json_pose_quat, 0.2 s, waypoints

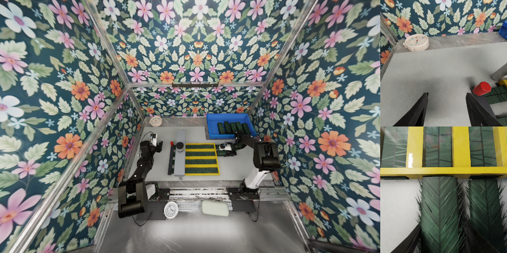R 295 -232 34, -1 53 -85, 100 1 0, 49. L 346 316 134, 88 -15 -45, -16 -99 1, 55. Camera -119 63 898, 63 0 -77, -1 -100 0
{"right": {"position": [0.295, -0.232, 0.034], "rotation": [0.196, -0.678, -0.681, -0.193], "gripper": 0.049}, "left": {"position": [0.346, 0.316, 0.134], "rotation": [0.046, 0.848, -0.067, 0.524], "gripper": 0.055}}

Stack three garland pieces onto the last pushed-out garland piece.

{"right": {"position": [0.291, -0.234, 0.025], "rotation": [0.200, -0.680, -0.680, -0.186], "gripper": 0.024}, "left": {"rotation": [0.047, 0.848, -0.068, 0.523], "gripper": 0.056}}
